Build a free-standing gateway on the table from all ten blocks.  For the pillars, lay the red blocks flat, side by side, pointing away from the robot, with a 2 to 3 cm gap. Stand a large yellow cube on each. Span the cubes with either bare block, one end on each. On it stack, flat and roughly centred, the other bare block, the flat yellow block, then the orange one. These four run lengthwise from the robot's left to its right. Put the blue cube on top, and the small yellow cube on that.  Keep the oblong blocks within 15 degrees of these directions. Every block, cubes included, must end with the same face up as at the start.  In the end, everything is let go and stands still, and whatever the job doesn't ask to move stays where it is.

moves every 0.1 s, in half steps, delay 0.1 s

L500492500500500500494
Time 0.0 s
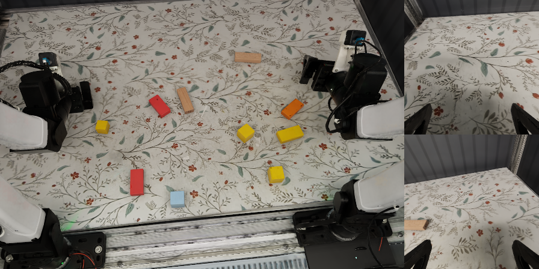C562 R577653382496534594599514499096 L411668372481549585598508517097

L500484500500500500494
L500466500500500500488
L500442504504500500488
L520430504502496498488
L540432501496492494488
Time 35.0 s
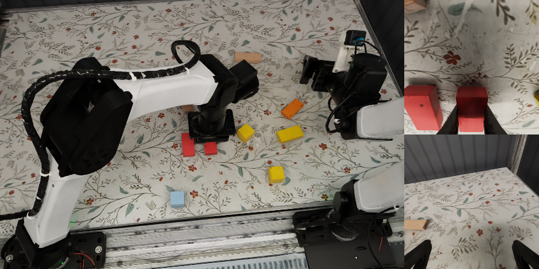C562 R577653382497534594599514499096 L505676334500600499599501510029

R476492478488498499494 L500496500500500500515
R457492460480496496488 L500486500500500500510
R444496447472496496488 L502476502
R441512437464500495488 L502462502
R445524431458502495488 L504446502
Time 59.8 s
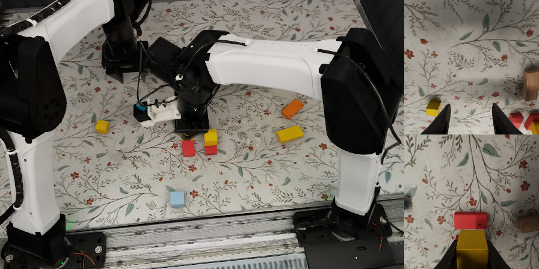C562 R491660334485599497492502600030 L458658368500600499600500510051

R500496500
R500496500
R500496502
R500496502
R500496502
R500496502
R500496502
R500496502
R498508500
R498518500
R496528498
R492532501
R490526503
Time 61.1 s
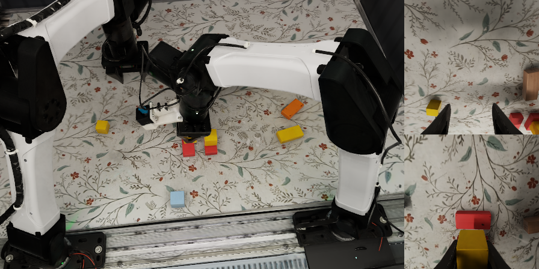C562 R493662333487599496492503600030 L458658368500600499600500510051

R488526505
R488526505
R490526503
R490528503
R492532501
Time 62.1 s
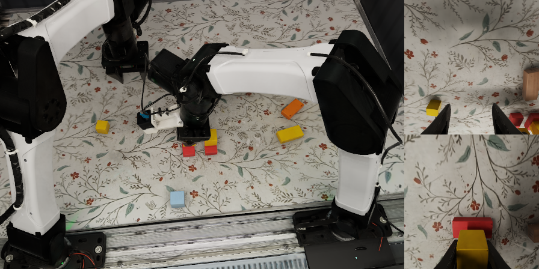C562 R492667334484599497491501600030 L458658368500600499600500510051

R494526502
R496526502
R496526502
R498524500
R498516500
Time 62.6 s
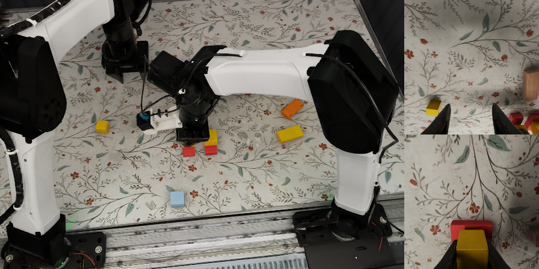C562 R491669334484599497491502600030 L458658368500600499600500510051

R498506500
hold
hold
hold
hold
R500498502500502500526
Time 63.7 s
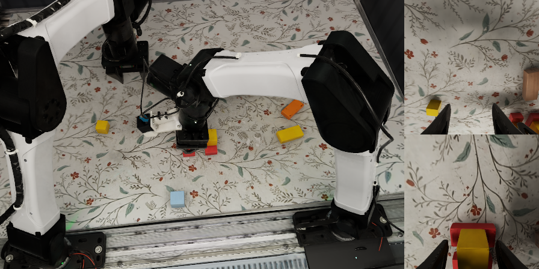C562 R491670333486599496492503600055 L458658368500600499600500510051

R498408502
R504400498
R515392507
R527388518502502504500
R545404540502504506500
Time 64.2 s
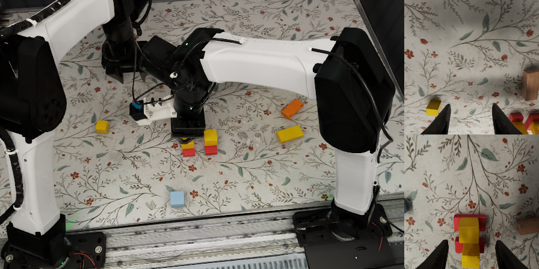C562 R490658335486599496492503600055 L458658368500600499600500510051

R560422557500504506500
R565436567500504506500
R561448567499500508500
R555456563501498510500
R553464562501496510500
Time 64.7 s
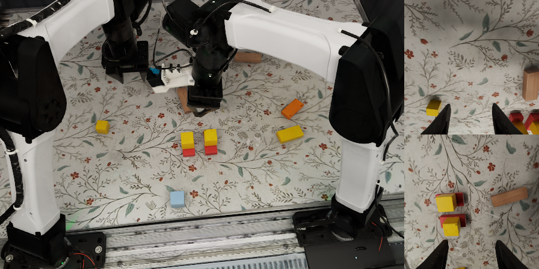C562 R499649348484599497500503600055 L458658368500600499600500510051

R539468545501494510500
R536472547501494510495
R538482551501494508495
R545488562499496508500
R538492551500496506500
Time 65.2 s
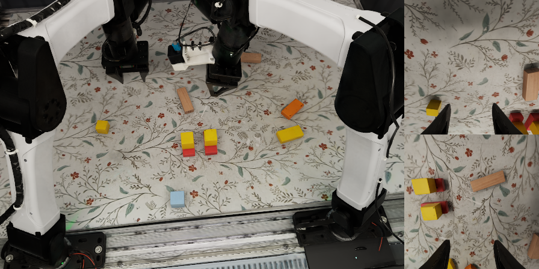C562 R508647360480598498502502600051 L458658368500600499600500510051

R538498551500496506500 L508496499
R538500551499496508500 L514492497500496500500
R543500562499496510500 L520490498
R536498551499498508500 L518490501
R538498553499496508500 L526494498500494500500
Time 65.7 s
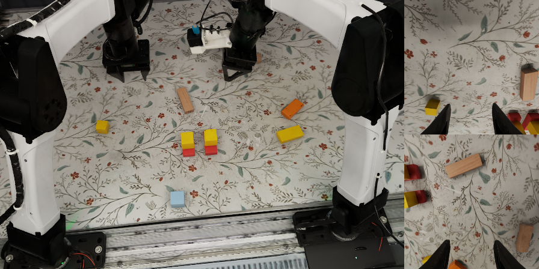C562 R517650372477597499505502600051 L459656369501600500599499511051

R536500553499496508500 L530500496498490502500
R541504561499496510500 L537504495496488502500
R537502545499498508500 L529504494498490502500
R541504545499498508500 L529504494498490502500
R538504549499496508500 L529504494498488502500
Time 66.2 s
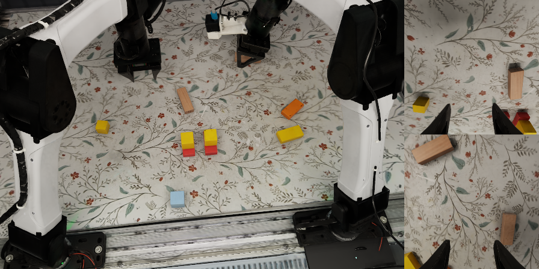C562 R525653384474597500509503600051 L465656368501600500599499514051

R539508561499496510500 L536504497498488502500
R535508545499498508500 L530506496498490502500
R539514541497498508500 L535508495498488502500
R539514543499498508500 L539508493498486502500
R532512549499498510500 L539508495498486502500
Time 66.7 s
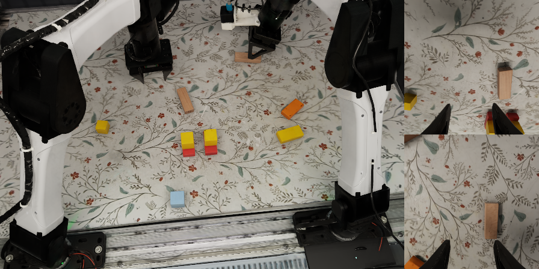C562 R533657395471596501511502599051 L472657368501600500598499519051

R531522539499498508500 L549510494498486502500
R528522526497500508500 L549512492498484502500
R517512513497498508500 L537510493498486502500
R505500510502496506500 L533512493498486502500
R501490508504496506500 L528512496498486502500
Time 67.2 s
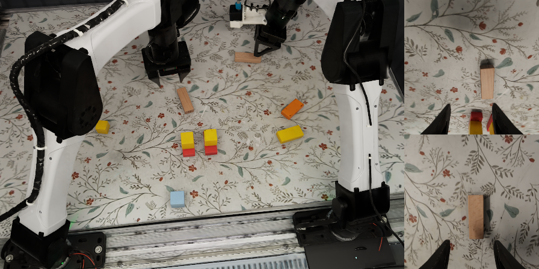C562 R538663402470595500513504599051 L481658367501600500597499525051

R500486504504496506500 L528512498498486502500
R500486504504496506500 L525512494498490502500
R500486504502496506500 L519512493498492502500
R502486502502496504500 L515512493498492502500
R502486502 L514514497498494502500
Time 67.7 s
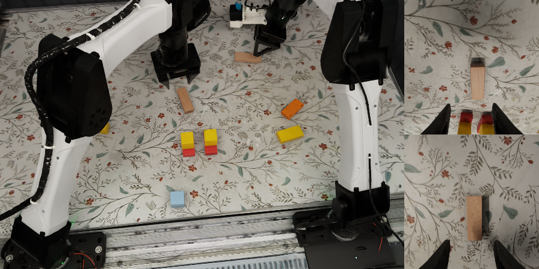C562 R537663403468595501511503599051 L486660367501600500595499530051

R504494498 L516514497498494502500
R502496496 L518514497
R502498496 L512510497
L508506497
L504504498
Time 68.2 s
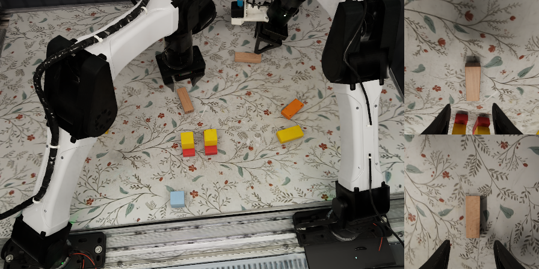C562 R538662403467594501510503599051 L488662367501600500595500532051

L504504498
L502504498
L502504498
L502504498
L500504496
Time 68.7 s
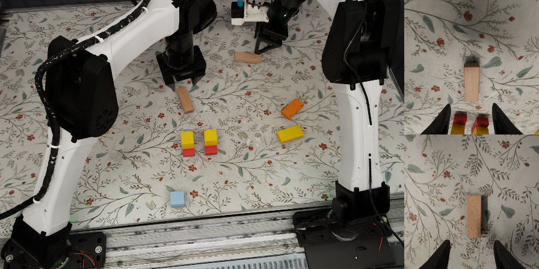C562 R538662403467594500510503599051 L489662367501600500595500533051

hold
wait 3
L498516500
L500532500
L500546498
L502546502
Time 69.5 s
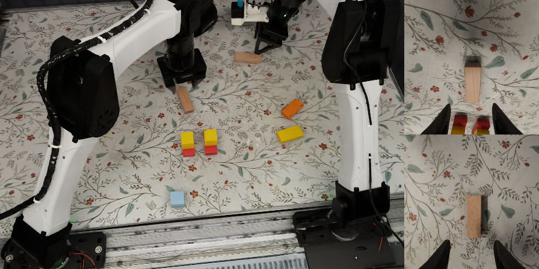C562 R538662403467594500510503599051 L489664366499600498594501533051

L504540506
L507526509
L506524506
L504524504
L502528502
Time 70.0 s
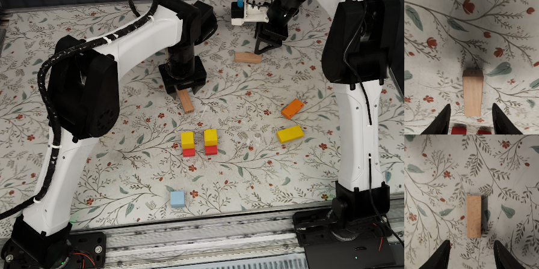C562 R538662403467594500510503599051 L489670366500600499594501533051

L500528502
L502526504
L502526502
L500524502
L500520500
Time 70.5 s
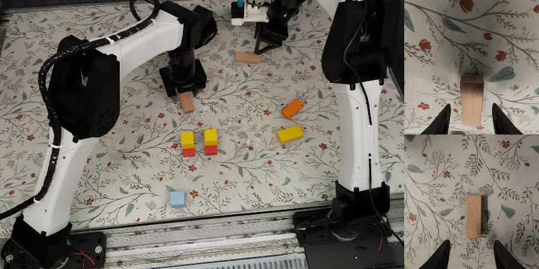C562 R538662403467594500510503599051 L489673366500600499594500533051

L500514500500498500494
L500512500500498500494
L498512500500498500488
L498512498500500500488
L498510498500500500488
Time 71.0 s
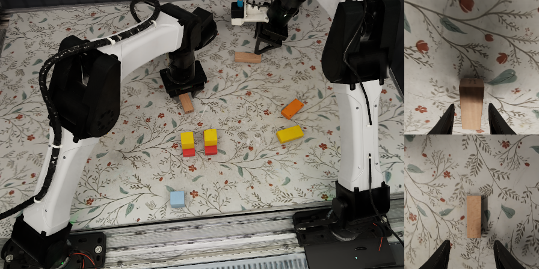C562 R538662403467594500510503599051 L489674366500600499594500533039

L500504502500500500488
L502498504500500500488
L502498502500500500488
L502496504502500500488
L502498504502500500494
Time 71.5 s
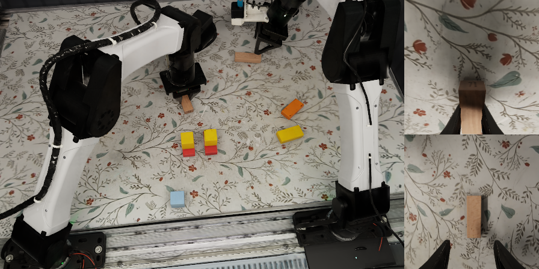C562 R538662403467594500510503599051 L489676366500600499594501533024

L502498504502500500494
L502498504500500500494
L502498502500500500504
hold
L498498498
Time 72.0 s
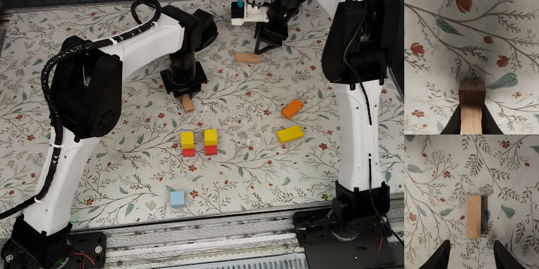C562 R538662403467594500510503599051 L489675367500600499594500533024

hold
L498498498
L498498498
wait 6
L500490502
L500480502
L500460500
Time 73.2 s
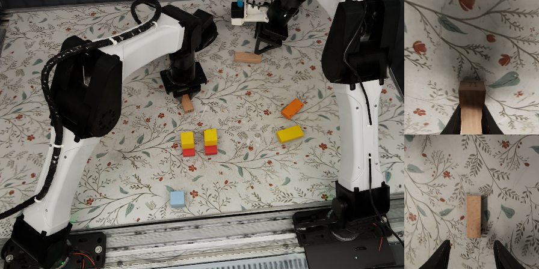C562 R538662403467594500510503599051 L489675366500600499594501533024

L500446500
L498440494500508500500
L499438486500518500500
L498448474498532502500
L503444468500544500500
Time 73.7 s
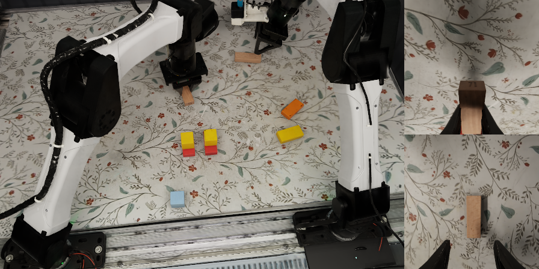C562 R538662403467594500510503599051 L490668366500600499595501530024

L509440467502552498500
L511434469504556496500
L509436467506558494500
L507444466504558496500
L505454464504558496500
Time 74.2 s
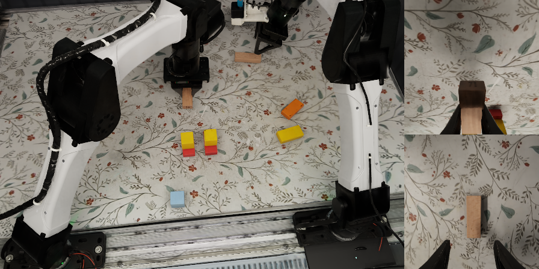C562 R538662403467594500510503599051 L491662361499600497600501501024

L507460466504558496500
L505466464502560496500
L509464469504560496500
L509464469504560494500
L509464467504560494500
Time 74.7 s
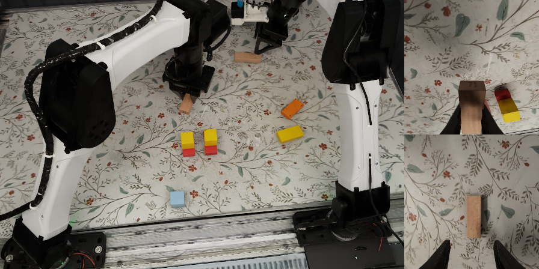C562 R538662403467594500510503599051 L492659355498600496595501468024

L507466466504558494500
L509468469506558494500
L510470471506558494500
L510472471507560493500
L512474471507560493500
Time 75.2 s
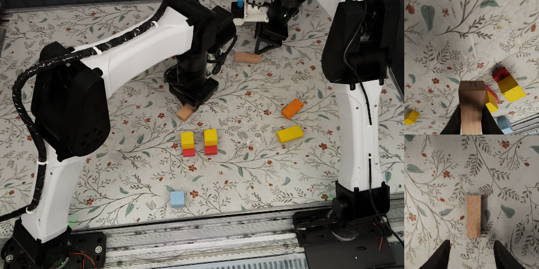C562 R538662403467594500510503599051 L493657348496600496578500438024

L512474471505558492500
L514476471505558492500
L514478471505558492500
L511482467505560492500
L513482467505560490500
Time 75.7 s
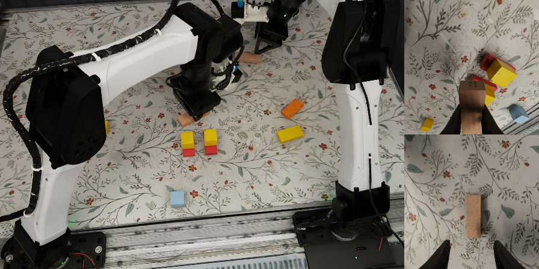C562 R538662403467594500510503599051 L495657342495600496553499415024

L513484469507556491500
L514486475507550491500
L512488481507542491500
L509486489505530490500
L507488493505522490500
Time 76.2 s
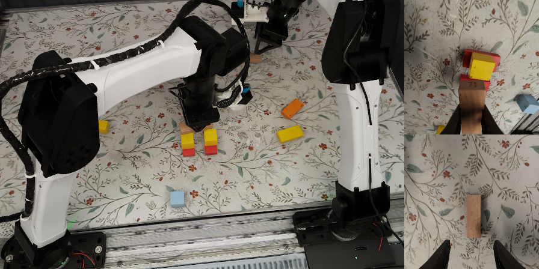C562 R538662403467594500510503599051 L496658337495600496526498403024

L509490493505516490500
L507494491505516492500
L509496489505516492500
L509492493505512490500
L506488496507508491500
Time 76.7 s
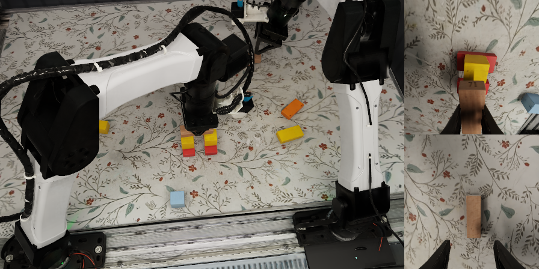C562 R538662403467594500510503599051 L496660335494600496517497402024

L506482498507506491500
L506478498507504491500
L506478498505504490500
L504480498505504492500
L504482498503504492500
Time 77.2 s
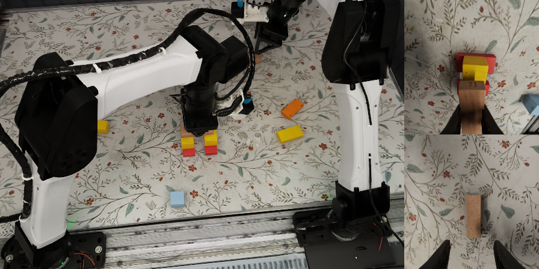C562 R538662403467594500510503599051 L496660336496600498516499401024

L504490498
L502500496
L502504496
L502502498
hold
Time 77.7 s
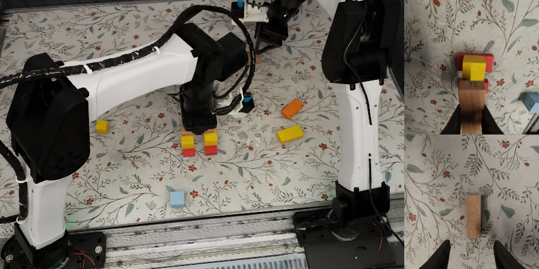C562 R538662403467594500510503599051 L497658335498600499514500401024

hold
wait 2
R494516504 L504508500
R488532505 L506516498
R483548507 L506520498
R482556503 L504526496
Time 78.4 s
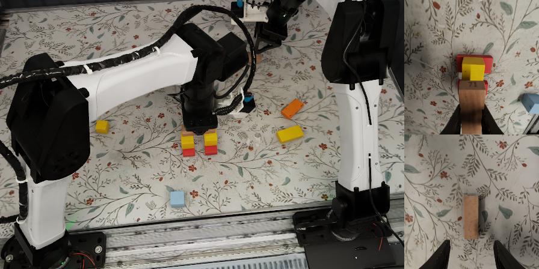C562 R538663404467594502510502599051 L497658335500600499514499401024

R482558497 L500526498
R482542495 L500522498
R481534492 L500522498
R483530493 L498522498
R483532491 L498524498
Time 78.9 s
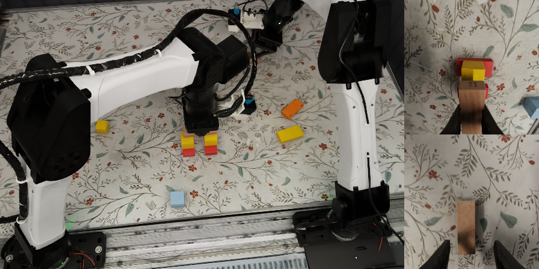C562 R536669406467594502511501599051 L498660335500600500513500401024

R485532489 L498524498
R485534489 L498524498
R483536487 L496526496
R485532487 L496524496496498504500
R487526487 L496524496
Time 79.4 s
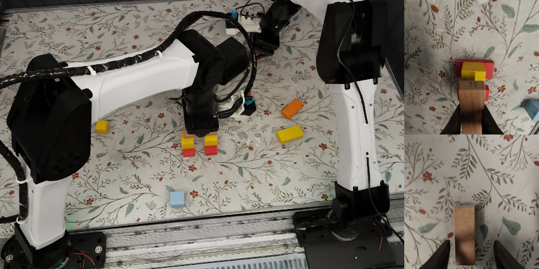C562 R535673406467594503511501599051 L498661335501600500513500401024

R489520487 L498524496
R491516487494500500494 L496524498
R491516487494500500494 L496522498498498504500
R491516485494500500488 L496522498498498504500
R493514487494500500488 L494520496498498506500
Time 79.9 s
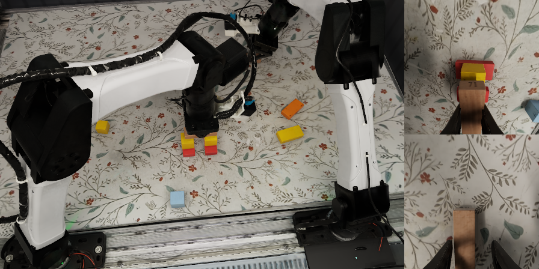C562 R534674406467594502511501599043 L498661335501600500513500401024

R495510490496500500488 L496518498498498506500
R498504496498500500488 L496518498498498504500
R500500498500500500488 L496516498
R500498500500500500488 L496514498
R500498500500500500488 L498508500
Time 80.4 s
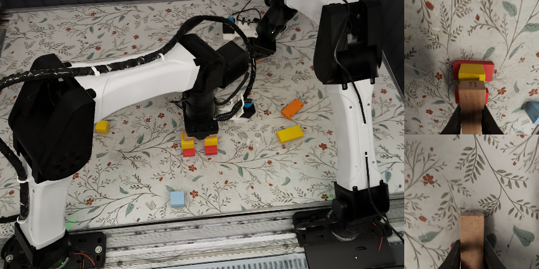C562 R534676404467594500511503599024 L498663335500600499514499401024

R500498500500500500494
R500498500500500500494
R500498500500500500494
R500498500500500500504
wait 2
L500498500500500502526
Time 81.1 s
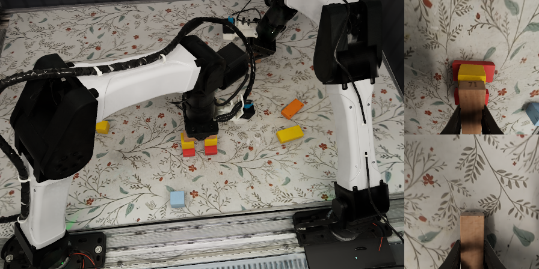C562 R534676404467594500511503599024 L498664335500600499514499401024

L500496500500500502526
L500486500500500500516
L500474502
R500490500 L502454502
R500480500 L504438504
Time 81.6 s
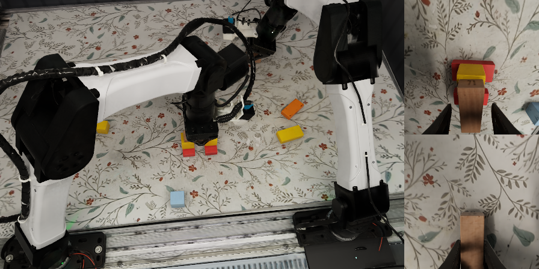C562 R534676404467594500511503599024 L498664335499600499514499401049

R500460500 L504424504
R500440504 L500418500
R494420496502498502500 L474426502500502498500
R491412483502496500500 L450438502498502496500
R482418454500494500500 L425454504499506492500
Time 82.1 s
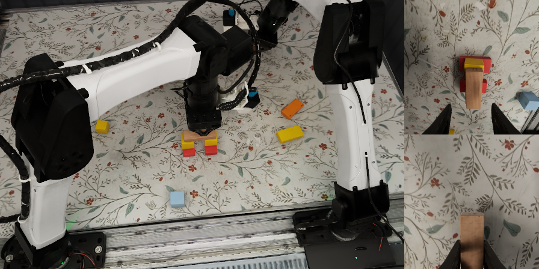C562 R533669405467594500511503599024 L498654336499600499514500401049

R471412437502492500500 L411456511501508486500
R467402433506492502500 L415462513503510482500
R465404433508492503500 L426468516506514478500
R467420431508494503500 L432476517508516477500
R468436425506496502500 L432480517508516477500
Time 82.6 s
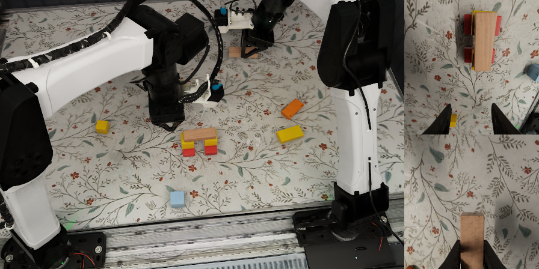C562 R527659393468595496505506600024 L480652337502600497513497401049

R478452450506498502500 L459478515508514481500
R473452456510498503500 L461480517508516479500
R472452454512498503500 L453484516508516479500
R467452435510496503500 L437488511506516478500
R469452455512496505500 L453482514508512481500
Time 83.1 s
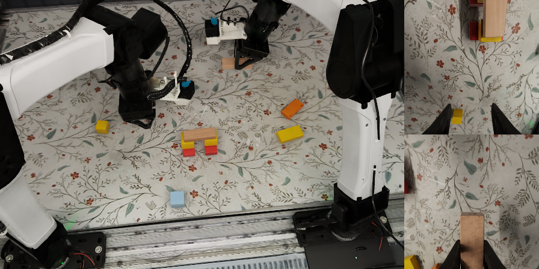C562 R522654379469595492501509600024 L466653340509600496509495400049

R469454457514498505500 L457482515510514481500
R470462453512498505500 L453488514510516479500
R467466435510498505500 L439492511508518479500
R469464455510498505500 L453486512508514481500
R469464455512498505500 L459488513510516481500
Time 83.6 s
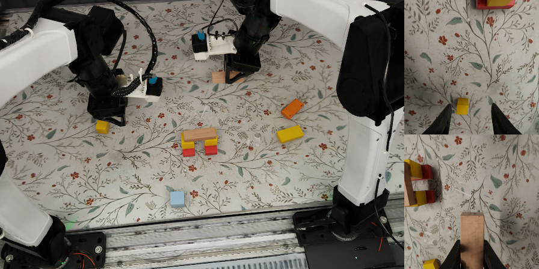C562 R515651365470595491497508600024 L452655342515599496506495400049

R470470453512500505500 L455492512510518481500
R467474437510498505500 L443496511508518479500
R470472453509498507500 L455492510507514483500
R467474457511500507500 L465496509507516483500
R468480453511500507500 L469504506506516480500
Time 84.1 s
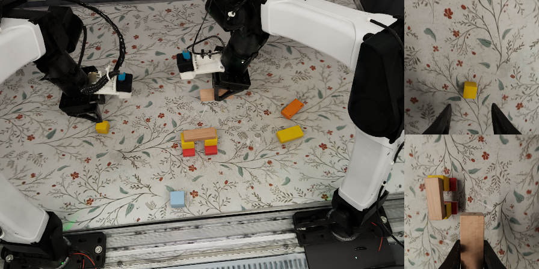C562 R508650353471595490492508599024 L440656345522598497502497400049

R467484441509500507500 L461512505504516478500
R467480455509498507500 L469512506501512482500
R470484468511500509500 L486512503501512484500
R474490476511502509500 L496510502503512486500
R478496474509502509500 L498510502503510486500
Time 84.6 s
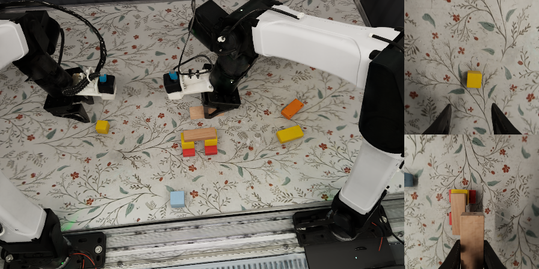C562 R503651341472595490490507599024 L432659347527596497496498400049

R474490476509500509500 L496510500503506488500
R477486484511500509500 L498508500501506488500
R482488495511500509500 L502502500501504490500
R488490499511500509500 L506498500501504490500
R488492503509500511500 L508494501503502490500
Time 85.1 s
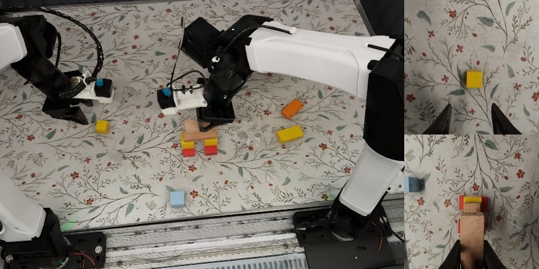C562 R501654335472596490488507599024 L431662347529596496493498400049

R488492501509500511500 L508494501503502490500
R486492501509500511500 L506494500501502490500
R486492499509500511500 L506494498501502492500
R488486503509500511500 L506494498501500492500
R489480507509500511500 L506496496
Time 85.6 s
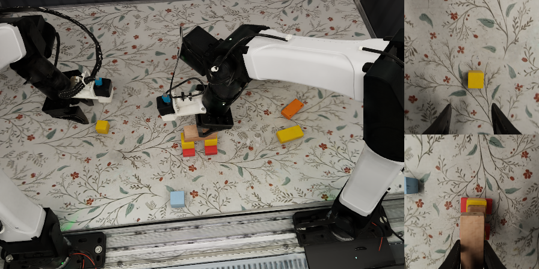C562 R500657334473596490488507599024 L431662348531595497492499400049

R489476509509500511500 L502496496
R489476509509500511500 L500498496
R491476509509500509500 L500498496
R491476507509500509500 L500498496
R493480507507500509500
